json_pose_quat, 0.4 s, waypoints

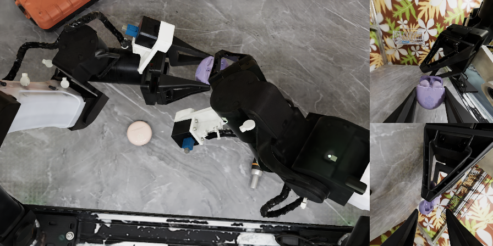R 250 -49 235, 78 26 -56, 38 51 77, 49. L 253 -11 214, -6 -99 9, -99 7 10, 49. Camera -6 5 803, 29 2 -96, 6 -100 0
{"right": {"position": [0.250, -0.049, 0.235], "rotation": [0.339, 0.375, 0.800, 0.323], "gripper": 0.049}, "left": {"position": [0.253, -0.011, 0.214], "rotation": [0.563, 0.487, -0.468, 0.476], "gripper": 0.049}}

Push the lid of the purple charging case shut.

{"right": {"position": [0.251, -0.031, 0.231], "rotation": [0.342, 0.376, 0.799, 0.321], "gripper": 0.050}, "left": {"rotation": [0.562, 0.486, -0.468, 0.478], "gripper": 0.044}}
